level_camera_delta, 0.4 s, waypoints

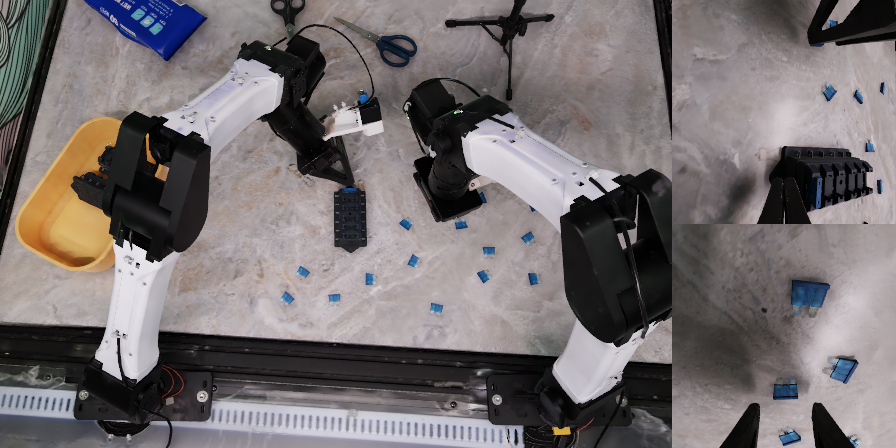R 141 819 296, 0 100 -2, 38 -2 -93, 35. L -6 813 341, 58 72 -38, 11 -53 -84, 0. Camera 845, -3 95 31, 100 3 0

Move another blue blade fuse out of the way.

R502511501501499501501 L500500501500501500501
